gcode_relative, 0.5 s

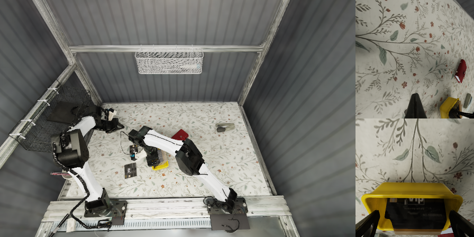R 254 73 59, 3 -12 -99, 97 25 0, 94. L 450 296 99, 39 -56 -73, -2 -80 60, 0. Camera -124 -59 886, 63 -1 -78, -2 -100 -1

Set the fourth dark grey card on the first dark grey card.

T1 G91 G1 X-0.4 Y-0.1 Z0.5 A0.0 B0.0 C0.0 S94.5
